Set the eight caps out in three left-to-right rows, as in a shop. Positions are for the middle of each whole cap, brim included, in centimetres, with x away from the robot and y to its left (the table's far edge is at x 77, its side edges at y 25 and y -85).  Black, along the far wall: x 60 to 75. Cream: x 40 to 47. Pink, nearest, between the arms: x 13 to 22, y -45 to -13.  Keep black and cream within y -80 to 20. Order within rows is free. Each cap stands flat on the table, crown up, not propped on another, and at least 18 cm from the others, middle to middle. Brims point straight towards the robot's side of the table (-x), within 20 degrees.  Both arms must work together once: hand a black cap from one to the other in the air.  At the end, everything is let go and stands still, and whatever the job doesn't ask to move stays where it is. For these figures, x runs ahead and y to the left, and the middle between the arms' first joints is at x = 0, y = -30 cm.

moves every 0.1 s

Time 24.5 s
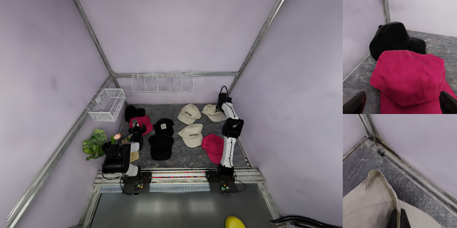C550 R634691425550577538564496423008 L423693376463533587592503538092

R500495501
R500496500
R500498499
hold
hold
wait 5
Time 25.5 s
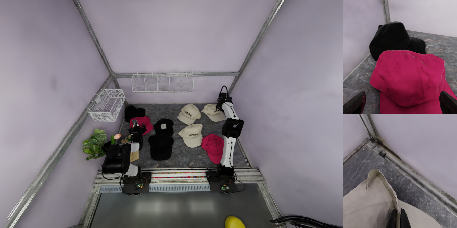C550 R634690426550577539564497423008 L423693376463533587592503538092

R505493490500502498493
R510486482501503497493
R513481469502505496493
R517471463505507494493
R518467467508508493493
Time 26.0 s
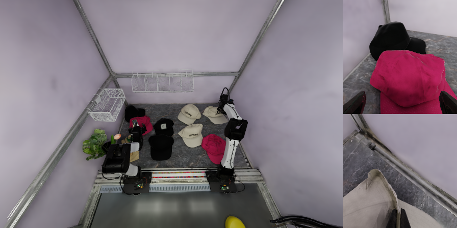C550 R635689416552578535562494422008 L423693376463533587592503538092

R516475467509508494493
R512488465507508495493
R509499466505508496493
R508506467505508497493
R508509467506508497493
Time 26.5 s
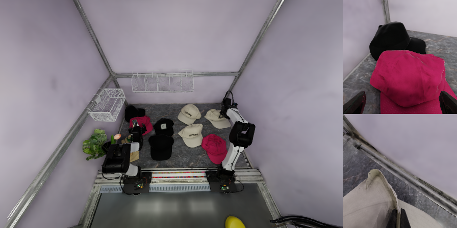C550 R637688401555576534558495418008 L423693376463533587592503538092

R507509468506508497493
R510510469506508497493
R512511471507509496493
R511507479506507496493
R511509485505506496493
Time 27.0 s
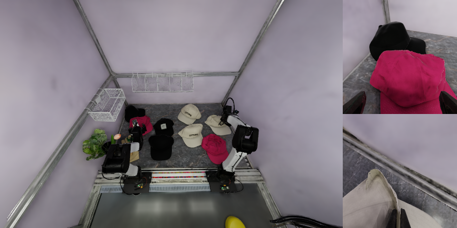C550 R638696389557576532553496415008 L423693376463533587592503538092

R511510491506505497493
R510512492505505497493
R509512494504505497493
R507508498504504497493
R506509499503503497493
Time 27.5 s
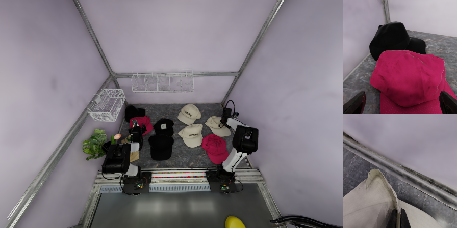C550 R639700387558574533551499414008 L423693376463533587592503538092

R506512497502503497493
R505514496501503498493
R506517494500503498517
R507519493499503498517
R507517492504504495514
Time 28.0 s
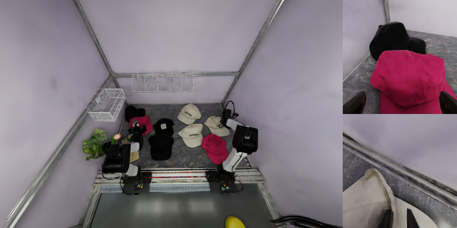C550 R639702388559573535551501414023 L423693376463533587592503538092

R507513492510504492500
R507509493514505489500
R507502494517505488500
R506500494518505487508
R506500493518505487508
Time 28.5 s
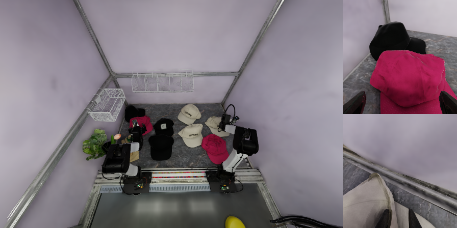C550 R642703386568558546548513413029 L423693376463533587592503538092

R504499494518505487505
R503497495518504487500
R505488493513504490500
R506480492508503493500
R507465490504502495500
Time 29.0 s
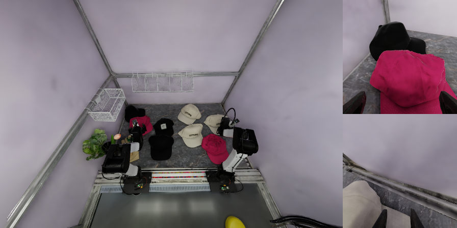C550 R642699385574542553547523415032 L423693376463533587592503538092

R506453486502502496500
R504465487
R504485490497501498500
R504505492495502499500
R504511492494502500500
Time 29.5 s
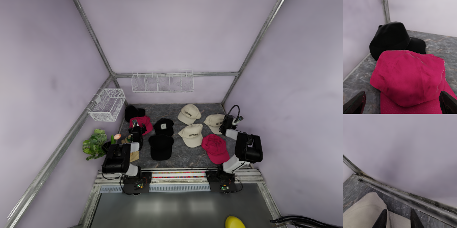C550 R643687384575538555548526416032 L423693376463533587592503538092

R504509494495502500500
R504508495496502499500
R503506496497501499500
R502504497
R502504498
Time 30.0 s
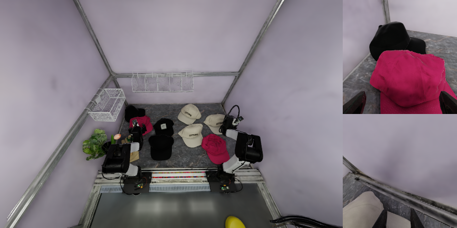C550 R643688383575539553547524415032 L423693376463533587592503538092

R501504498
R500504499
R500502499
hold
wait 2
R485499499499497500500 L499494500498501499500
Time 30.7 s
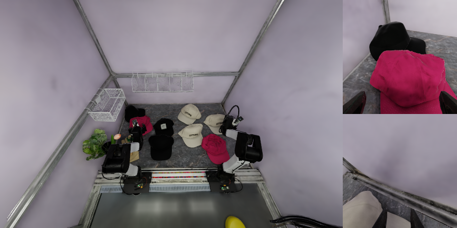C550 R643689382576540552547522415032 L423693376463533587592504538092

R471497498499493500500 L498487500496501497500
R459494497498490499540 L498479500494502496500
R451488498498487499540 L497472501494502494500
R451484498499487499530 L498476499492503493500
R466487497499491499510 L500491496491503494500
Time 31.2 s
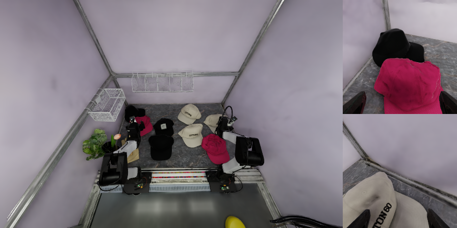C550 R629688382568541561558520421078 L422682377465537586593501537092

R466491495497491499505 L501493493489503494500
R463493494496491499500 L501490492488504493500
R454493494496488498500 L499479492489504492500
R465492495497491499500 L499480494493503494500
R467493493497491499500 L502486493492503494500
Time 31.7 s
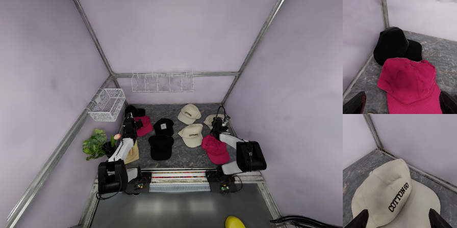C550 R614686381560542568569516429080 L421675375470547583594499534092

R464493492497491499500 L503493491491503494500
R455492492497489498500 L501488491491503494500
R464493493497491499500 L500486493494502495500
R468494492497492499500 L501489495497501496500
R466493491497491499500 L502496496498501497500
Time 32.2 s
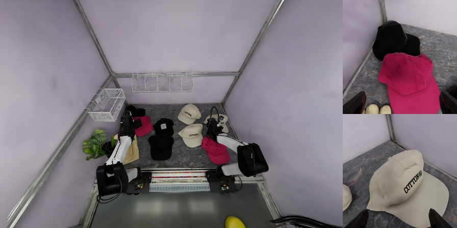C550 R600686379552544573578511438080 L421673373474555579595498532092

R458489491498489499500 L501498497
R465489493499491500500 L501495499
R467488493499492500500 L500494500
R465487494499492500500 L499492500
R455483494500489501500 L499492501
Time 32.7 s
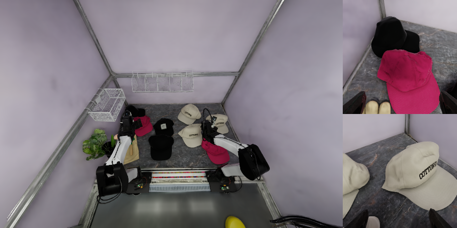C550 R585686376542547578587505450080 L421673373476557579595497532092

R465482496501492502500 L500494501
R467483495501492502500 L500497501
R465484493500492501500
R455483492500489501500
R465484494501492502500
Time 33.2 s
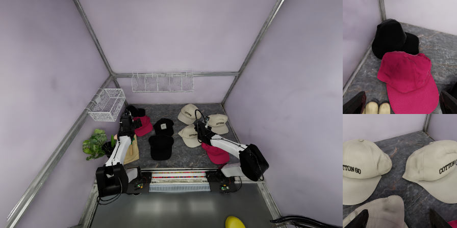C550 R570683374530548582593503464080 L421672373476556579595496532092

R467486494500492502500
R465489492498492501500
R455488491498489501500
R464490493498492501500
R467493492498492500500
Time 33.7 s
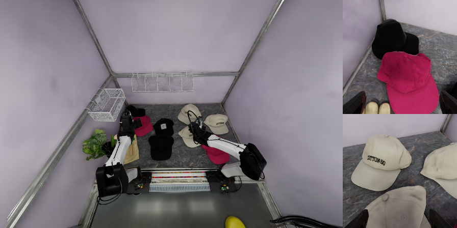C550 R556681371520550584597502476080 L421672373476556579595496532092

R464494491497491500500
R455492489497489500500
R464492491498491501500
R465493491497491501500
R463494489497490500500
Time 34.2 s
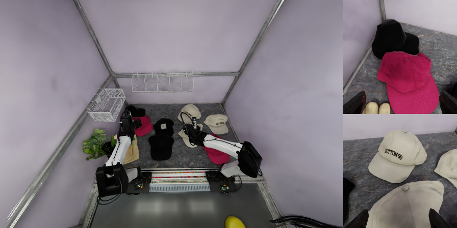C550 R543680368511552585599499487080 L421672373476556579595496532092

R452493488496488501500
R461494489497490501500
R463495489496490501500
R461495487495489501500
R452494486495486501500
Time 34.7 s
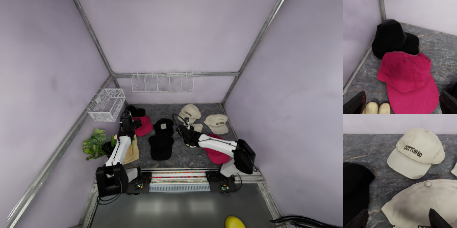C550 R528679365501554584600498500080 L421672373476556579595496532092

R461495487496488501500
R462496486496488500500
R460497485495487499500
R451496484495485499500
R460496486495488500500
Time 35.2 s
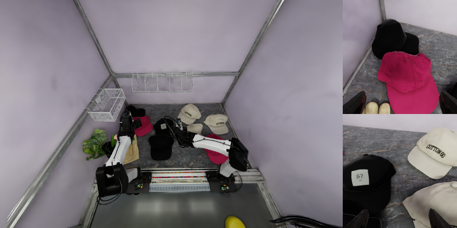C550 R513678361490557582599497514080 L421672373476556579595496532092

R461497485495488500500
R460497484495487499500
R452497481495485499500
R461498483495487499500
R462499482495487499500
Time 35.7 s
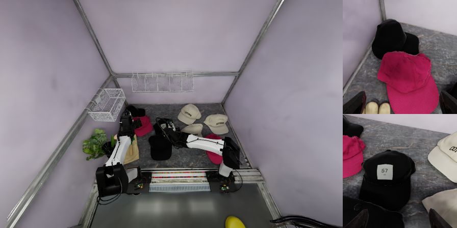C550 R500678357480560578596497527080 L421672373476556579595496532092

R460500482495486499500
R452499480495485499500
R461499481496487499500
R461501481495486499500
R461503480495486499500
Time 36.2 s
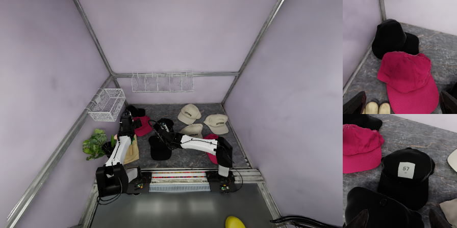C550 R486679353471563572592496540080 L421672373476556579595496532092

R453503479495484499500
R462503480495487499500
R463507479495486499500
R465508480495487499500
R464509481496487500500
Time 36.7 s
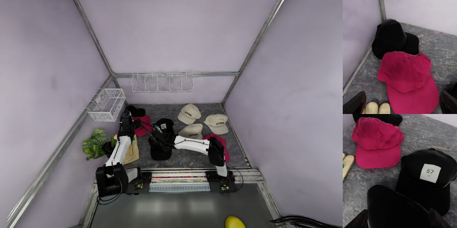C550 R473682349463566566586496552080 L421672373476556579595496532092

R466509480496487500500
R472506482496489500500
R477504485497491502500
R481503488498493502500
R484505488498494502500
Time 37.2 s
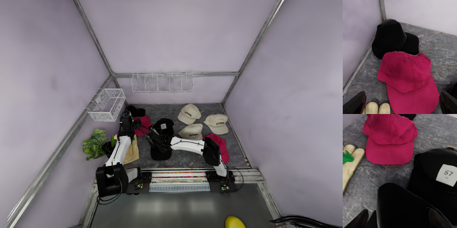C550 R467687347459568561581496558080 L421672373476556579595496532092

R484506488498495502500
R485507489498495502500
R485506489498495503500
R485505489498495503500
R487505489498495503500
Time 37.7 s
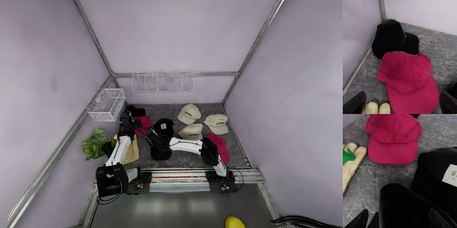C550 R465689346458568560580497560080 L421672373476556579595496532092

R489505489498496502500
R490504489498496501500
R491504489498496501500
R492504489498496501500
R492503490498496501500
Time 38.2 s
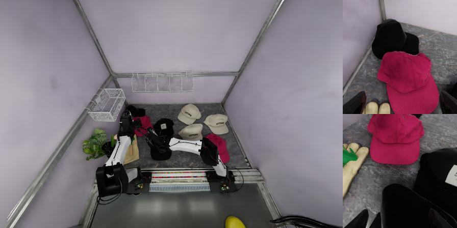C550 R464690345456567559579497561080 L421672373476556579595496532092

R493503491498497501500
R496503494
R498502498
hold
hold
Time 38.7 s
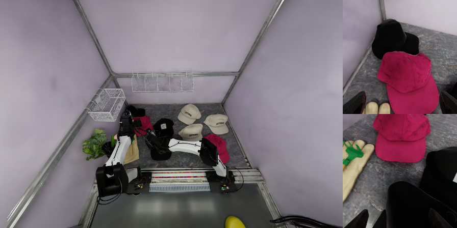C550 R462691343454568557577499563080 L421672373476556579595496532092

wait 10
R500512501
R499525501
R501536497
R504541494
R505534493
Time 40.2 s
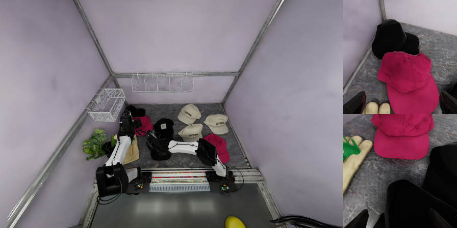C550 R462698343453566558578500563080 L421672373476556579595496532092

R505527492
R507529490498500496500
R508532488497500495500
R509535487497500494500
R509537486496500494500
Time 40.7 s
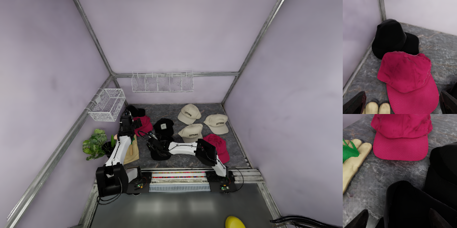C550 R461699344451563561579501562080 L421672373476556579595496532092

R510538485495499493500
R510539484495499493500
R511541484494499492500
R512542483494498492500
R512541483493498491500
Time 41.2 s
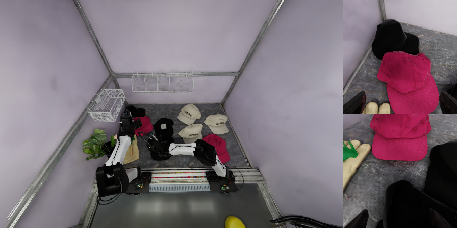C550 R461701344451560563579501561080 L421672373476556579595496532092

R512539483493498491500
R512538483493498490500
R512538483493498490500
R512538483493498490500
R512538483493498490500
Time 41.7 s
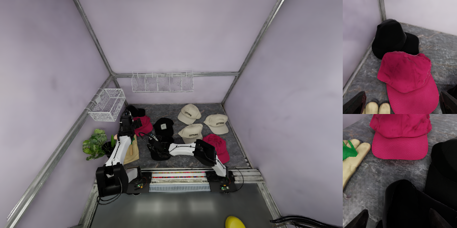C550 R461702344451560563579501561080 L421672373476556579595496532092

R512535484493498490500
R511531485493498491500
R511530485493498491500
R511530486493498491500
R510535485493498491488
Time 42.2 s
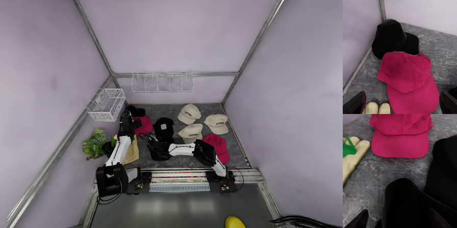C550 R462703343451561563579501561078 L421672373476556579595496532092

R509541484493498491488
R507540482493498491469
R505537481494498492475
R503533480493497493467
R507532483493498492479
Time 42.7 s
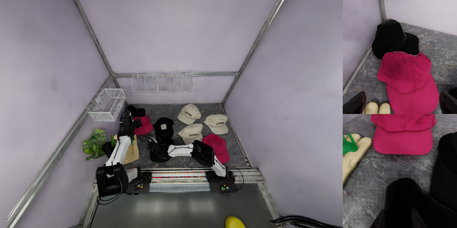C550 R460706341450560562579502561031 L421672373476556579595496532092

R510531486494498491465
R513531491494499489475
R515530493495499488485
R516531494496498487486
R516530494496498487486
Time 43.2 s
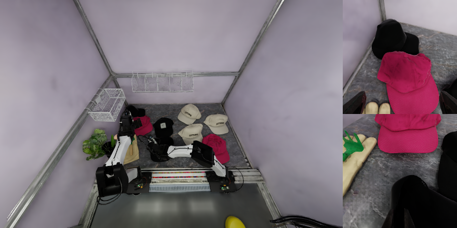C550 R458706340448560561579506561015 L421672373476556579595496532092

R514510497492498492490
R511488501488498498490
R509471503485497503490
R506454503484497507490
R505451504487498507490
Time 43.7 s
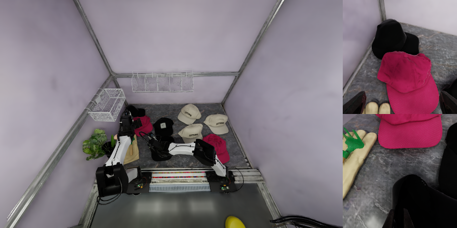C550 R460705340447568550577514562014 L421672373476556579595496532092

R500446504491499510490
R496447504496499511490
R494448504500500511490
R493448506502500511490
R492448508503501511490
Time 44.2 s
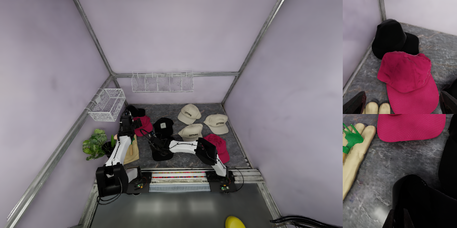C550 R462705339447573543577519561014 L421672373476556579595496532092

R492448508504501511490
R492448509504501511490
R493451509505501511490
R494461508504501509490
R496478505503501506490
